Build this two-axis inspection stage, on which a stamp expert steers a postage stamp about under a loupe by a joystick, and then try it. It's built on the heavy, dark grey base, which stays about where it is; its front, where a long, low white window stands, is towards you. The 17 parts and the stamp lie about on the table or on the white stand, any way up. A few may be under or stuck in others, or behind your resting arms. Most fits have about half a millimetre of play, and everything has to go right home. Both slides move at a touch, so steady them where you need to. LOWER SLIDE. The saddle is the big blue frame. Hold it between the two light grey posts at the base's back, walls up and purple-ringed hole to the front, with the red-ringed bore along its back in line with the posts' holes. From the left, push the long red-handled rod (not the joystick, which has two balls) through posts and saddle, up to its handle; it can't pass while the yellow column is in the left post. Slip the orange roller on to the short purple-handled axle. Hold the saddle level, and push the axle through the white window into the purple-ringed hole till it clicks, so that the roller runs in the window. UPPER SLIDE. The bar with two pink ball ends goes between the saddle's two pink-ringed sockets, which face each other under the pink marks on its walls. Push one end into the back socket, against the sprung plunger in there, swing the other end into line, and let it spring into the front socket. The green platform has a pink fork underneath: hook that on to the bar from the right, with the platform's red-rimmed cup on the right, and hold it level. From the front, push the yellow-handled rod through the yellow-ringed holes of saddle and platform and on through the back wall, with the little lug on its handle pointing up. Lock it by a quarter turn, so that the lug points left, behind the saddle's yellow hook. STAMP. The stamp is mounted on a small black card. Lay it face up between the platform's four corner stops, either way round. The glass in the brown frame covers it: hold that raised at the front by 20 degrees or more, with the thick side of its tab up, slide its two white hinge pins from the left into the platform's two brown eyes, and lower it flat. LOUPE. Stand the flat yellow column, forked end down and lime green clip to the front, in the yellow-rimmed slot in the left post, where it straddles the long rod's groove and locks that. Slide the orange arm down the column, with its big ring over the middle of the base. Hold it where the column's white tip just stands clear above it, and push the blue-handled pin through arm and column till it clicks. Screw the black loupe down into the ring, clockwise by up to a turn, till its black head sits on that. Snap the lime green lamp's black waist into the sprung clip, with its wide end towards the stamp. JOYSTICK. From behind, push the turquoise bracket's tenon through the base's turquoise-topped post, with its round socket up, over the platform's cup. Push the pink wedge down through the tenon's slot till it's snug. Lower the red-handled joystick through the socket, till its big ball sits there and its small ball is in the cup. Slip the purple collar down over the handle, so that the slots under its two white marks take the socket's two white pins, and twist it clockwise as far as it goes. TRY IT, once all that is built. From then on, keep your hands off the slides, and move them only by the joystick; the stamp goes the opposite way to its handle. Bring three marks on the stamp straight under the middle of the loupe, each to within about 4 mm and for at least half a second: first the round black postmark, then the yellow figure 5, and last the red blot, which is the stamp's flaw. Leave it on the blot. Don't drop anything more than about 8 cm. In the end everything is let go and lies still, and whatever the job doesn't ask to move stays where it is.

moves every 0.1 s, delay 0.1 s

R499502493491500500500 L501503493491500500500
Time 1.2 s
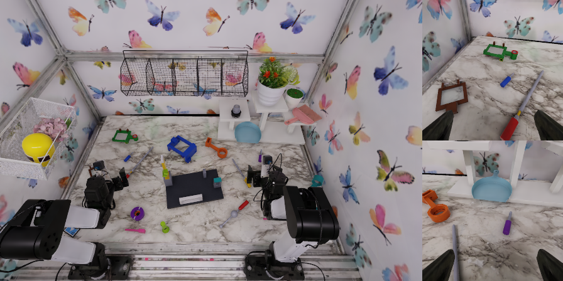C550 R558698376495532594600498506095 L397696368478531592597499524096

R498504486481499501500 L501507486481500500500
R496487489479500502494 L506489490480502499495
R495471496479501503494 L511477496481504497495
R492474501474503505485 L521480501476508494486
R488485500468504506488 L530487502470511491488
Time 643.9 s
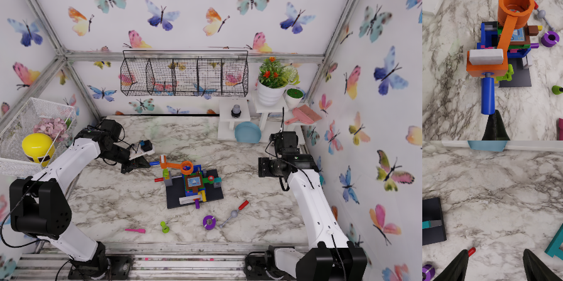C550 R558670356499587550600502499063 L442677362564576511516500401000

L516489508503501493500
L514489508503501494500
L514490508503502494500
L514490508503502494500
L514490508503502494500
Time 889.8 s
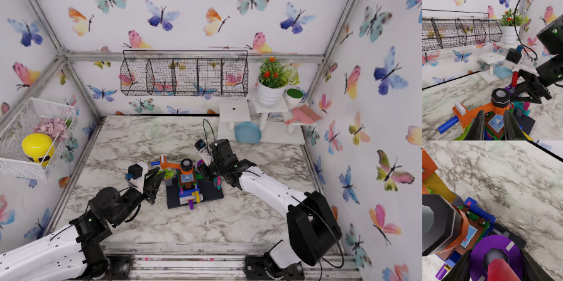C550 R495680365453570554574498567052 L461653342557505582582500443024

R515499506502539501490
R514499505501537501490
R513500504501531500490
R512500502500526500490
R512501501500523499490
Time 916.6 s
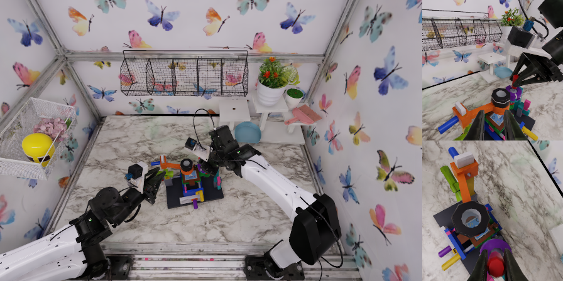C550 R492666362446572542541479589017 L461653342557505582582500443025

R500501498
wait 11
R499501498
R498501498
R497501497
R496501497
R496501497
R497501497
R497501497
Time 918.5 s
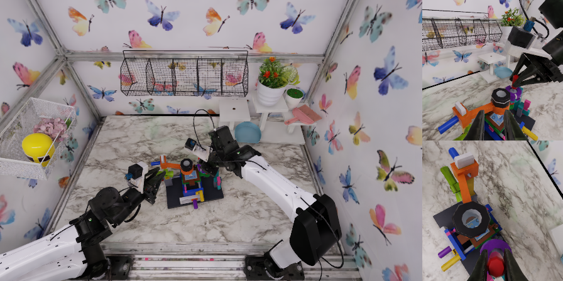C550 R492666362445572543541478589017 L461653342557505582582500443025

R497501497
R497501498
R497501498
R497501498
R497501498
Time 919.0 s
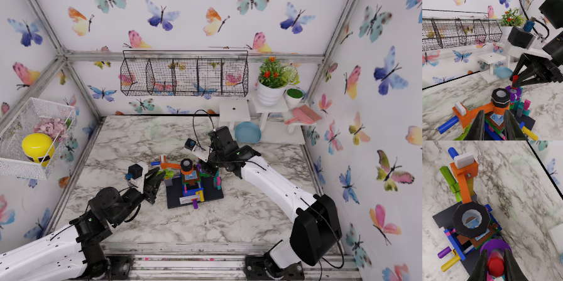C550 R492666362446572543541478588017 L461653342557505582582500443025

R498501498
R498501498
R498501498500499500500
R498501498501499498500
R498501498502499497500
R498501498503499496500
R499501498503499495500
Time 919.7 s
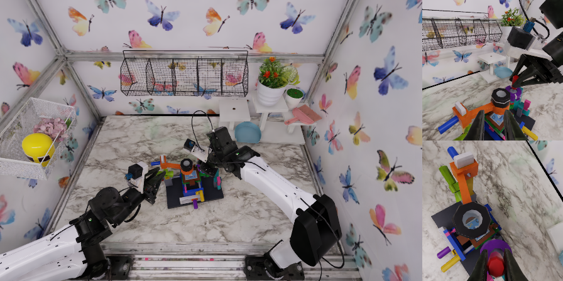C550 R492666362447572545541476588017 L461653342557505582582500443025

R499501498503499495500
R499500498503499494500
R500500498503498494500
R500500499504498493500
R501500499504498493500
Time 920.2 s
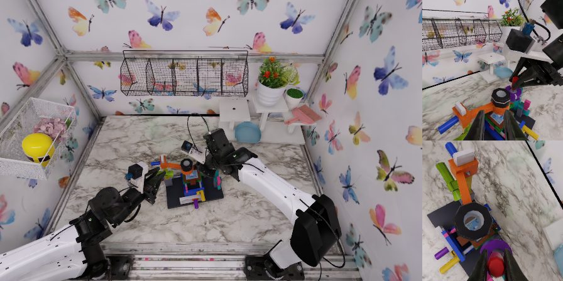C550 R491667362451573547541471587017 L461653342557505582582500443025

R501499499503498494500
R502499500502498495500
R502499500501498496500
R502499500501498497500
R502499500501498497500
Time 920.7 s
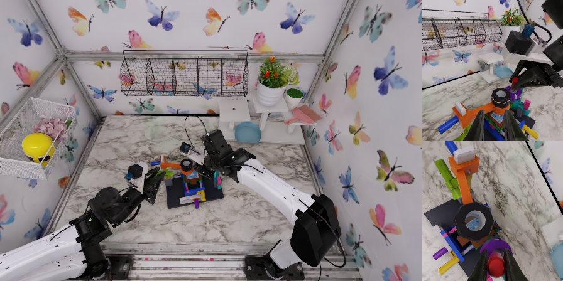C550 R491667361453573549540469586017 L461653342557505582582500443025

R502499500501498497500
R502499500501498497500
R502499500501498497500
R503499500501498497500
R504499501500498498500
R504499501500498499500
R505498501499497501500
R505498501499497502500
R506498501499497503500
R506498501498497504500
R507498502498497506500
R508497502497497509500
R509497503496497511500
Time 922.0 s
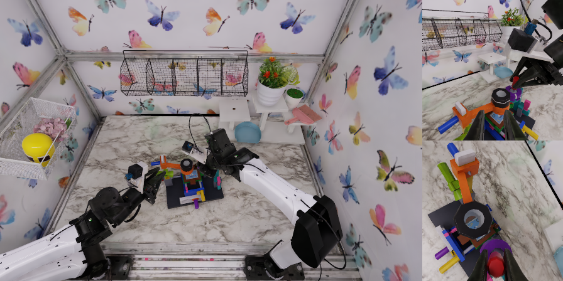C550 R492667361448572546540473587017 L461653342557505582582500443025

R510497504495497513500
R510497504495498514500
R510498504495498514500
R511498505495499514500
R510498505495499513500
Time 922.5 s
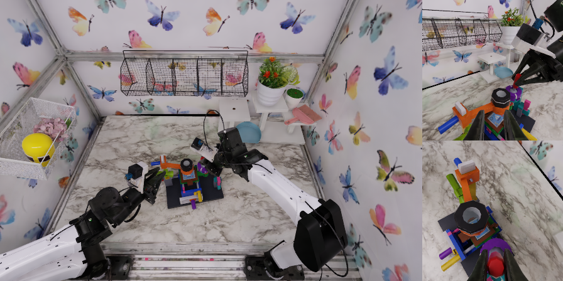C550 R494666362435564541541484590017 L461653342557505582582500443025

R510498505495500513500
R509499505496500511500
R509499505497500510500
R508499505497500508500
R508499504498500507500
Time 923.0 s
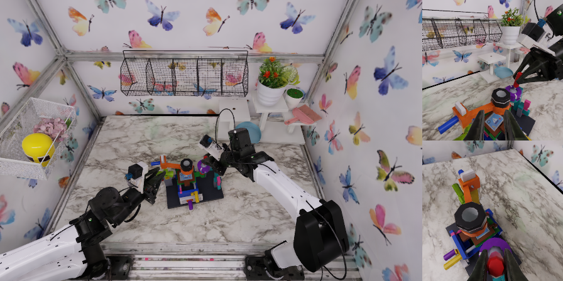C550 R496666363426556537541495591017 L461653342557505582582500443025

R507499504498501505500
R506499504499501503500
R505499503
R505499503
R505499503
